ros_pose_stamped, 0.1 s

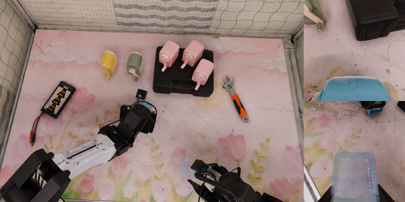R 133 -113 143, 41 57 -71, 81 -58 0, 54. L 355 69 63, 68 -19 -71, -26 -97 1, 80. Camera 77 22 911, 35 1 -94, 5 -100 0
right_pose: {position: {x: 0.1335, y: -0.1134, z: 0.1431}, orientation: {x: -0.822, y: -0.423, z: -0.340, w: 0.174}}
right_gripper: {position: 0.0540}
left_pose: {position: {x: 0.3554, y: 0.0693, z: 0.0627}, orientation: {x: 0.916, y: -0.119, z: 0.379, w: 0.054}}
left_gripper: {position: 0.0796}

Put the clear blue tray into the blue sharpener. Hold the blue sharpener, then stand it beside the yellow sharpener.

right_gripper: {position: 0.0128}
left_pose: {position: {x: 0.3500, y: 0.0721, z: 0.0531}, orientation: {x: 0.920, y: -0.122, z: 0.369, w: 0.050}}
left_gripper: {position: 0.0380}
